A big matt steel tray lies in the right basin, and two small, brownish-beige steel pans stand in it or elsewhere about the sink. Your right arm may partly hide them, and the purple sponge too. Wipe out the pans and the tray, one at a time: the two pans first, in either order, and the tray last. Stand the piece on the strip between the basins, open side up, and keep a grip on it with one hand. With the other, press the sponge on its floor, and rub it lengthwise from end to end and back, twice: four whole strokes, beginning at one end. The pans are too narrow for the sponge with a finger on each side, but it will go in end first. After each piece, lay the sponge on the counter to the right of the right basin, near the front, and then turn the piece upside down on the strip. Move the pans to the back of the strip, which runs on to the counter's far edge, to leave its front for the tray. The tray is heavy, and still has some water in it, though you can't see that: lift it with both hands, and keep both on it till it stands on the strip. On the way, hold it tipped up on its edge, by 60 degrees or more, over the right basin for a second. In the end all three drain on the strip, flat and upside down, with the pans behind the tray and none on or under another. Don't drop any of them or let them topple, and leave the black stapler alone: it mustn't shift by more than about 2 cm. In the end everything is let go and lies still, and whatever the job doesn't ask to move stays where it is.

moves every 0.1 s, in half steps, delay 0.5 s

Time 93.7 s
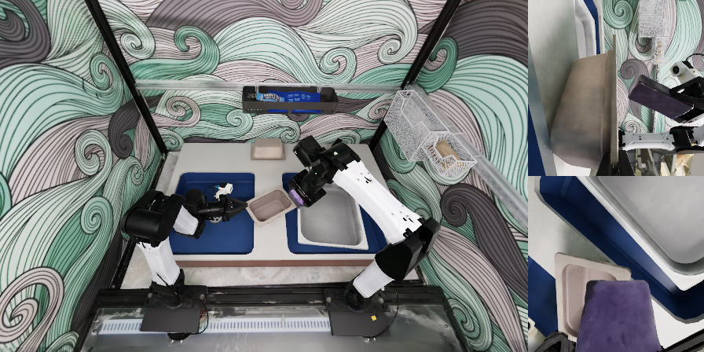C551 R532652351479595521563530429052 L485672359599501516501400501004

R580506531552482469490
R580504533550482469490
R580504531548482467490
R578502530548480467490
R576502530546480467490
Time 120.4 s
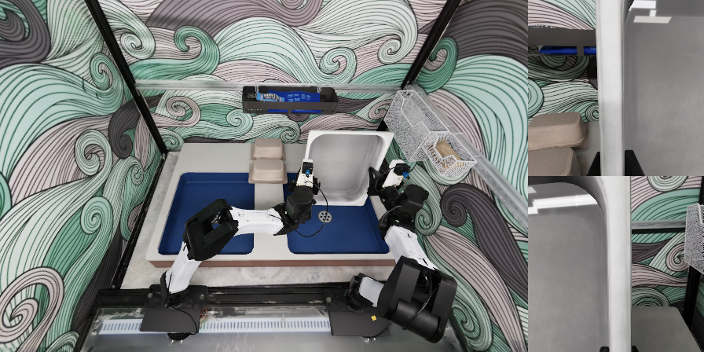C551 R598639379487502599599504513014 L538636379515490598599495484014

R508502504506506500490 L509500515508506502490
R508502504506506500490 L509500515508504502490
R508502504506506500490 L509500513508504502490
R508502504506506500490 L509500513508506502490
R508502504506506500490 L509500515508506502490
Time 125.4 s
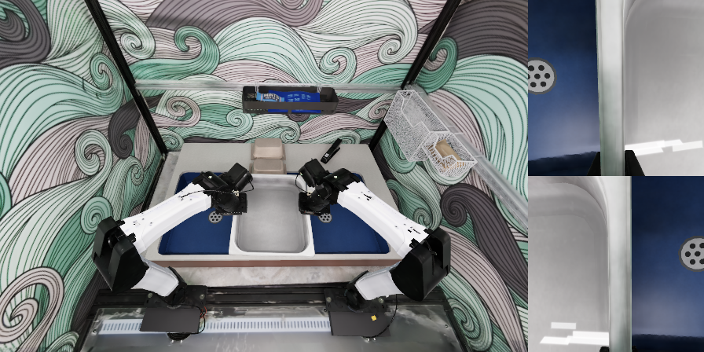C551 R537671348485597520599516498014 L478669352514594531599485500014

R503540514 L505536510
R503540512 L505536510
R503544512 L503540510
R503544512 L505540510
R503540512 L506536508
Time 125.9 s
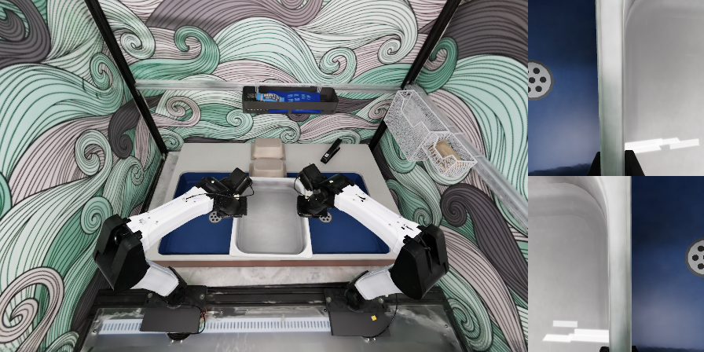C551 R537677349485597521599516498014 L478675353514594532599485500014

R503534510496502498490 L506532508494502500490
R504530508494502498490 L504526506494502500490
R504528508494502496490 L504524506494502500490
R504526506494502496490 L504524506494502500490
R504526506494502498490 L504524506494502500490
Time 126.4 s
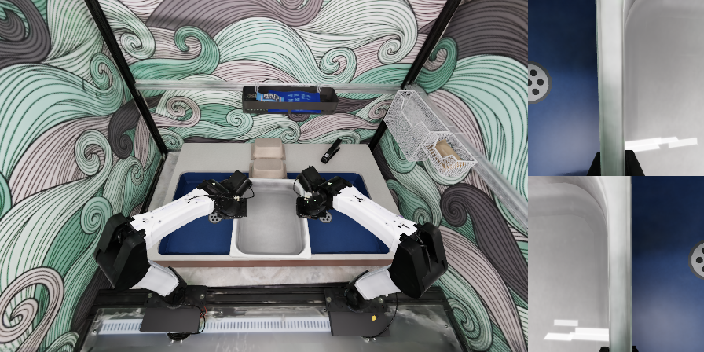C551 R537679350485597521599516498014 L477677354514594532599485500014

R504524506496502496490 L504520504
R502522504 L504516504
R502520504 L502516504
R504520504 L504516504
R502520504 L504516504
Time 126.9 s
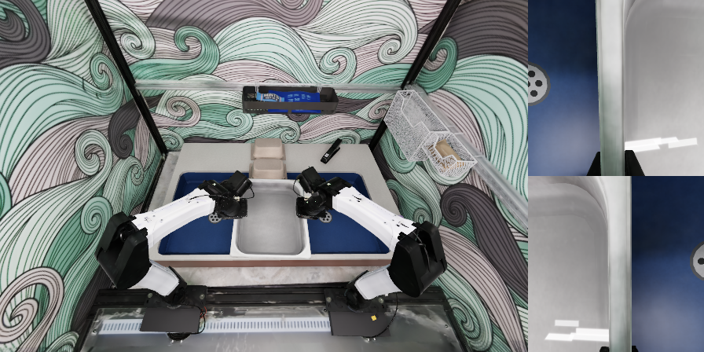C551 R537681350484597521599516498013 L477679354515594531599485500014

R502520504 L504516502
R504520504 L504516504
R504520504 L502516504
R502520504 L504516504
R502520504 L504516502
R504520504 L504516502
R504520504496502496535 L502516504
R502520504496502496535 L502516504
R504520502496502496527 L504516504
R512514493494502496500 L504516502
R515506487494502496500 L504516502
R515506487494502496500 L502516504
R519480481494502496500 L500510500
R521452475496502496500 L498504498500500500490
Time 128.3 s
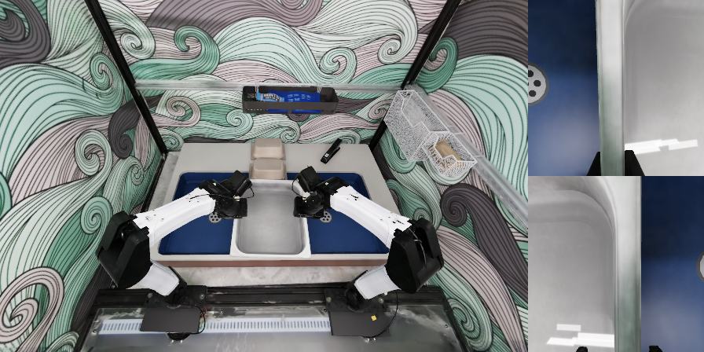C551 R535682353484596521598517498047 L478679355515594531599485499014

R525428475 L498504498
R525408481 L498504498
R541416482508502498500 L498504498
R555438479510504495500 L498504498
R575462478512506493500 L498504498
R585476483517506491500 L498504498
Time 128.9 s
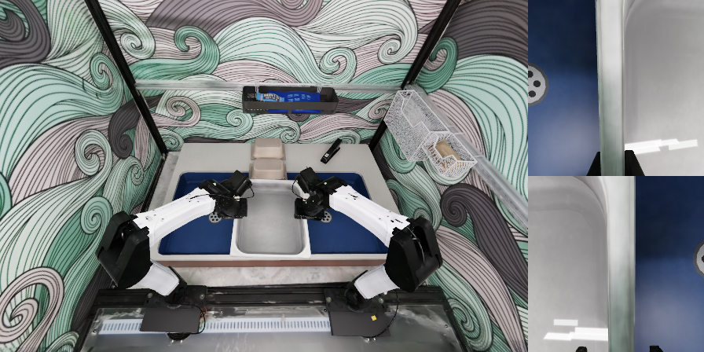C551 R537680350486597518599515497047 L478679355515594531599485499014

R593492483517506489500 L498504498
R593498487519504489500 L498504498
R589498493521502489540 L498504498
R586496499523502491540 L498504498
R582494503525500491526 L498504498
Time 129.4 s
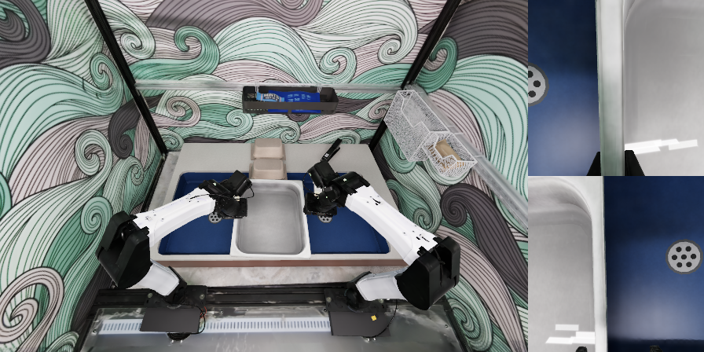C551 R547669348486596526599515495047 L478679355515594531599485499014

R582494503525500491505 L498504498
R580496502525498491500 L498504498
R576496502525496491500 L498504498
R574498504524494493500 L498504498
R572498506522494493500 L498504498
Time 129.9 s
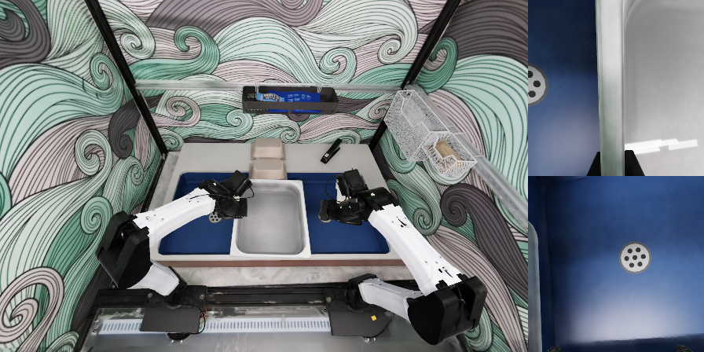C551 R566670344494593535599510489088 L478679355515594531599485499014

R572498508522492493500 L498504498
R570496508522490493500 L498504498
R570496508520488493500 L498504498
R568494510520488493500 L498504498
R567494512520486493500 L498504500
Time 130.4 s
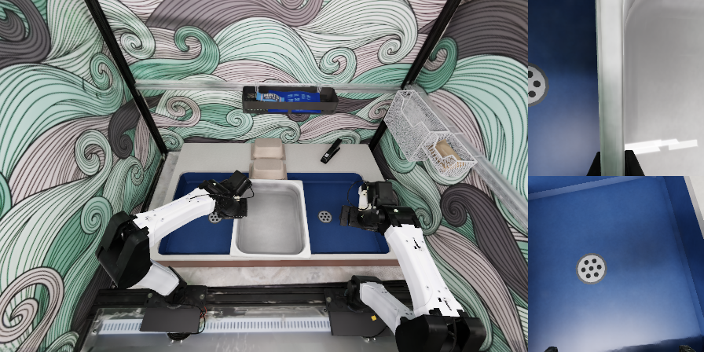C551 R585672342502589545598506483091 L478679355515594531599485499014

R569498514518486493500 L498504498
R571498514516484493500 L498504498
R571496514514484493500 L498504498
R545490517514484495500 L498504498
R543482520514486493500 L498504498
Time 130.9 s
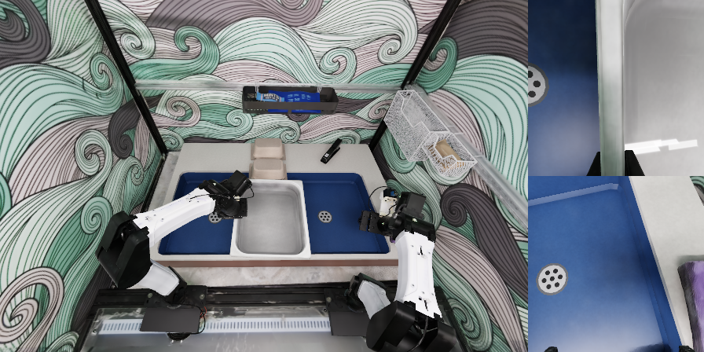C551 R602674340507585551598504480091 L478679355515594531599485499014

R543472522517486491500 L498504498
R551472521516490493500 L498504498
R539472518514492493500 L498504498
R531472520514492493500 L498504498
R527470518512492493500 L498504498
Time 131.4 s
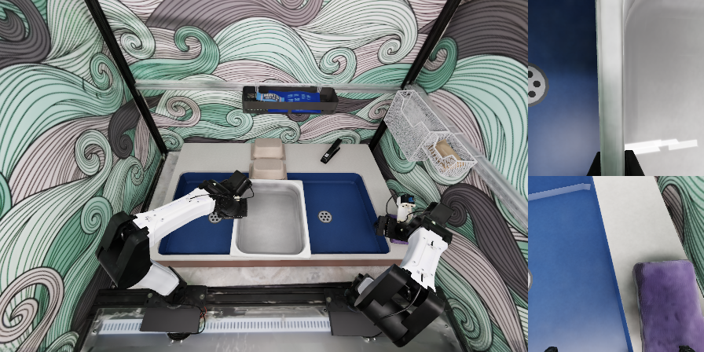C551 R615678338507585553598504482091 L478679355515594531599485499014

R531472518512494495500 L498504498
R531474516512494495500 L498504498
R525474515512494497500 L498504498
R523474515512494497500 L498504498
R523474515510496497500 L498504498
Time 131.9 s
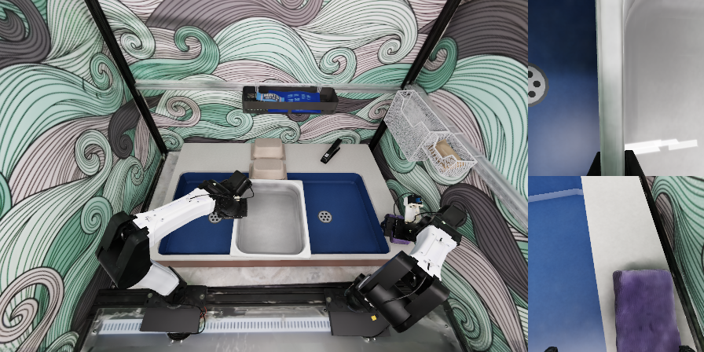C551 R622677339507583555599502484091 L478679355515594531599484499014

R521474515510496497500 L498504498
R517476515510496497500 L498504498
R511476515510496497500 L498504498
R507478514510496497500 L498504498
R507476514510496497500 L498504498
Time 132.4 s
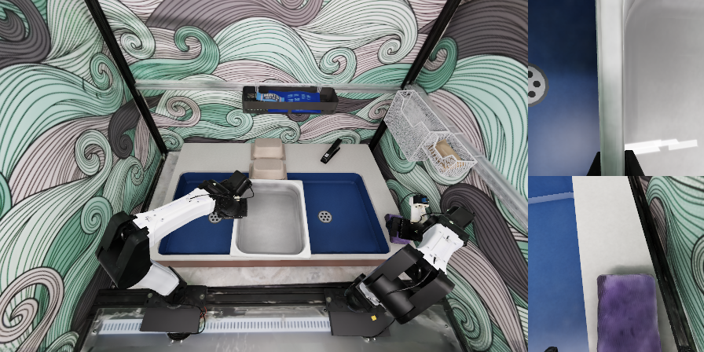C551 R627677339507583556599502484091 L478679355515594531599484499014

R507476514510498497500 L498504498
R507478514510498499500 L498504498
R507480512508498498500 L498504498
R504486508506498498500 L498504498
R502494504 L498504498
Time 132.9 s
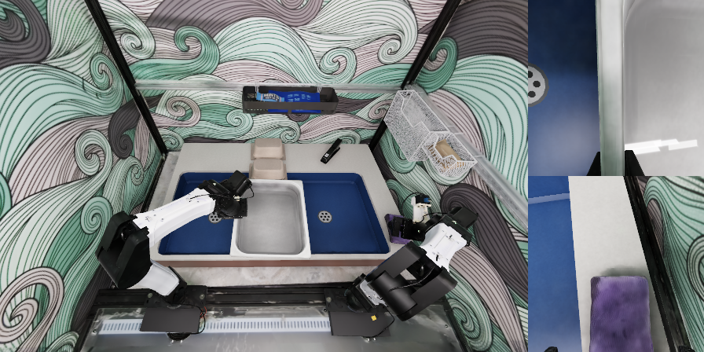C551 R628677339508583556599501485091 L478679355515594531599484499014

L498504498
L498504498
L498504498
L498504498
R502528506 L498504498
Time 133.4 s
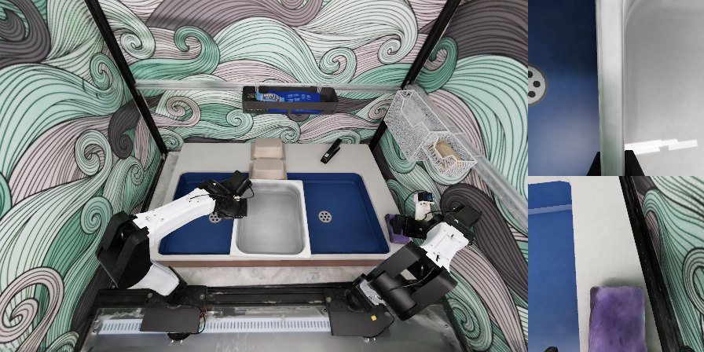C551 R629674341508580560599501486091 L478679355515594531599484499014

R503554514 L498504498
R501574512 L498504498
R496582506 L498504498
R498560504 L498504498
R502544504 L498504498
R502526504500504498480 L498504498
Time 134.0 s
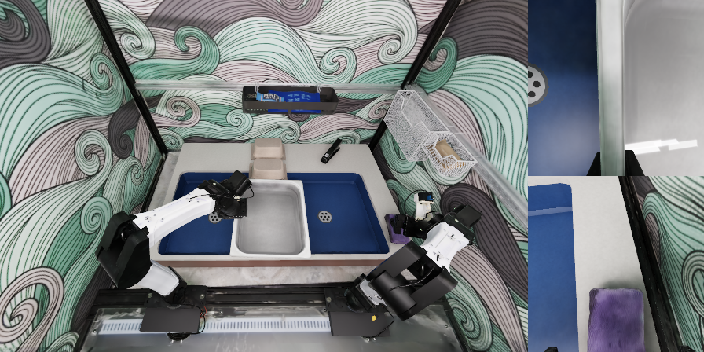C551 R630675342509579560599500486091 L478679355515594531599484499014

R498520502498504500480 L498504498
R494516498498504502488 L498504498
R492518496 L498504498
R490518493496502504500 L498504498
R490518493496502504500 L498504498
